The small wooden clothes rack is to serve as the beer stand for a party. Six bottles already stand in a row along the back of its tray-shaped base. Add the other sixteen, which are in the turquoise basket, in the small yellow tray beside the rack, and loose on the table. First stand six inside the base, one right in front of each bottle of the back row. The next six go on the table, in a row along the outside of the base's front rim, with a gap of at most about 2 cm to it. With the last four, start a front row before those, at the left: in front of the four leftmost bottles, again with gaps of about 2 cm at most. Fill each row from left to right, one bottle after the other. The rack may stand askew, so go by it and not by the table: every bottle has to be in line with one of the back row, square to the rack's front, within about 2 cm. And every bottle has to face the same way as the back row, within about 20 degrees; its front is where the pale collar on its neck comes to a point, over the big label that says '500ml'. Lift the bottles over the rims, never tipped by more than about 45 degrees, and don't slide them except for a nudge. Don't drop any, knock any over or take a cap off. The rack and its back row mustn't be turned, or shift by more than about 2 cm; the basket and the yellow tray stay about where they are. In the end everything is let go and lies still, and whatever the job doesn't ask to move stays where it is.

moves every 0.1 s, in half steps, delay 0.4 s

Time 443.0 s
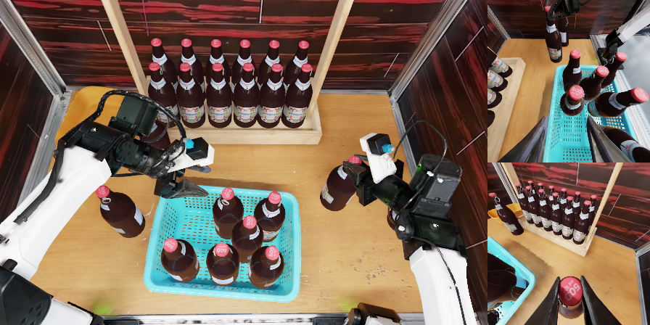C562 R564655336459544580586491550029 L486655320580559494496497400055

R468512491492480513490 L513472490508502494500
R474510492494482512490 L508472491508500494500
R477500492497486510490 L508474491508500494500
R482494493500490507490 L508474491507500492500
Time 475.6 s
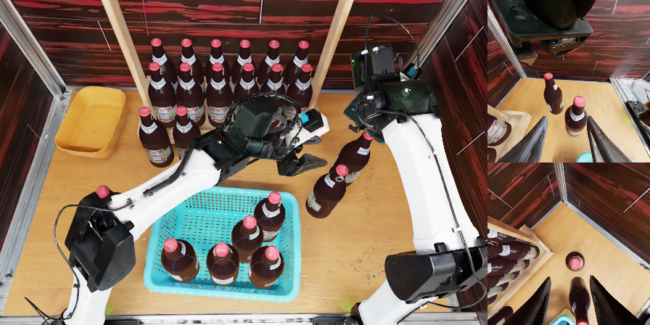C562 R576642354536581547573507432056 L548649337595531508508499400056

R479498418488452497500 L520508483504514495500
R472508429492454496500 L517508485504512495500
R463516433494452495500 L515506487502512496500
R464522447492460496500 L513506488502510496500
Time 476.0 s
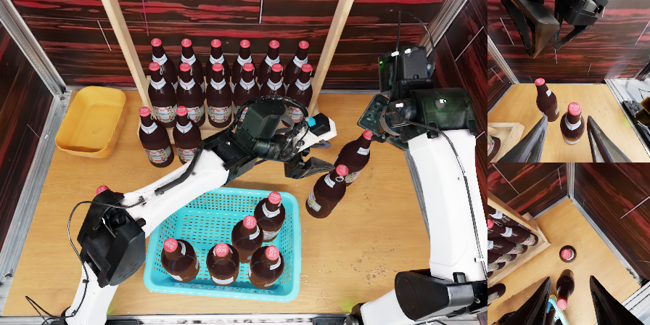C562 R577635344527583550585503448056 L552650335596528500501499400056

R454514444500458497500 L512506489502510496500
R444514442503454498500 L509508488503508498500
R452524451499460498500 L508510491503508498500
R446520453502460499500 L508510491502506499500
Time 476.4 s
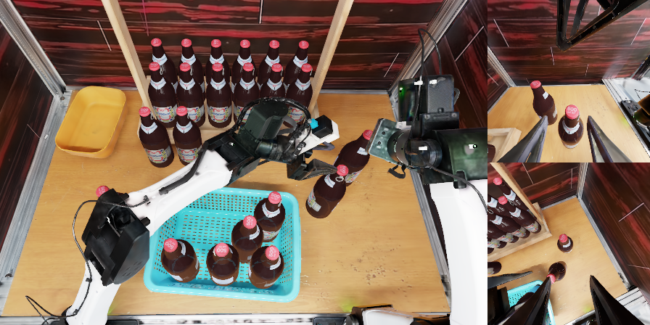C562 R575632331521580556594500465056 L554650334596526497497500400056

R440524455504460499500 L508510491502506499500
R424536451504454499500 L507508492
R423534450504456499500 L504504495
R426528457506460501500
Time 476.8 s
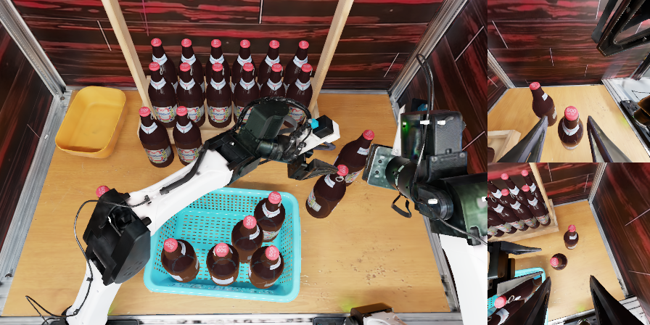C562 R570631322513576564598500481056 L554650334597526496496500400056

R431532464504464499500
R437534469504468499500
R439534471504472499500
R443530473504474499500
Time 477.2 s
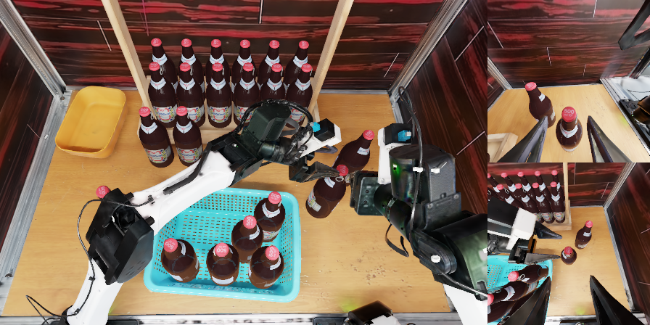C562 R561633314500571570600500500056 L555652333597525494494501400056

R445530476504478499500
R450528480503480500500
R453532483503482500500
R457528485503484500500
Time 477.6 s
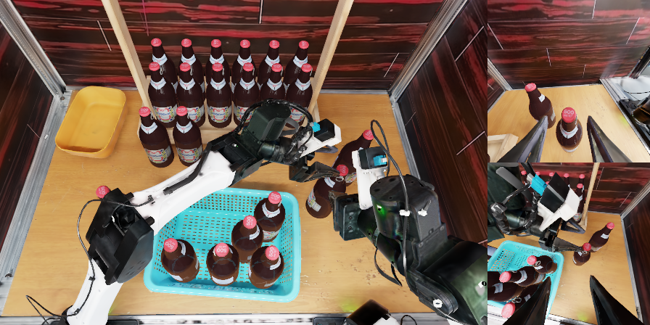C562 R549635307484565574598500521056 L555651333597525494493501400056

R458528484503484500500
R460524487502486499500
R466524488499488498500
R475522493498492497500
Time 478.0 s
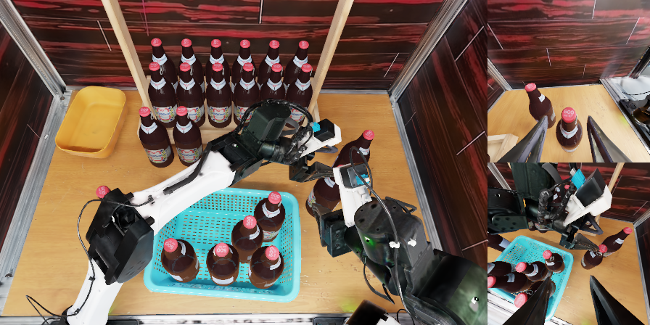C562 R542637303474560575594500533056 L555651333597525494493501400056

R480524493498492497500
R481526491498492497500
R481526491496490495500
R480526493496490495500
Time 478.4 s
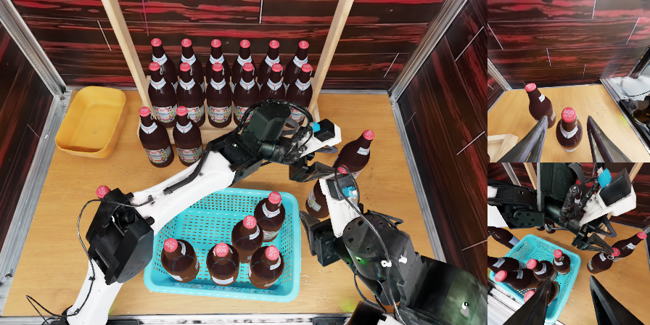C562 R536638301467557575592500540056 L555651333597525494493501400056

R478526491496490495500
R481526491496492495500
R484524492495492494500
R488524494495494494500
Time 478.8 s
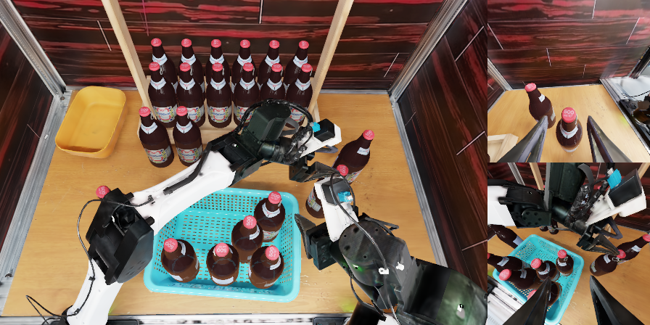C562 R534639300464555575590500543056 L555651333597525494493501400056

R488524494495494494500
R491526494494494495500
R494524495492496493500
R495524496492496493500
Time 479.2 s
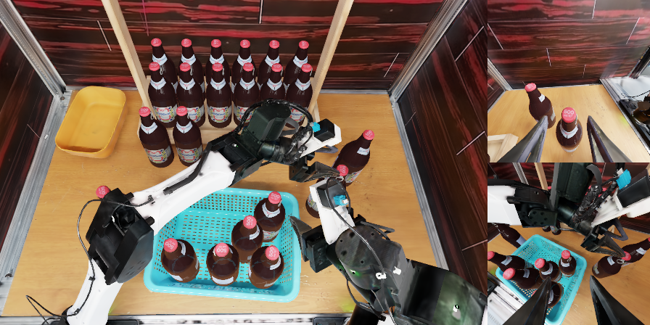C562 R532639299461554575589500545056 L555651333597525494493501400056

R495524496492496493500
R495524496492496493500
R495524496492496493500
R495522496492496493500
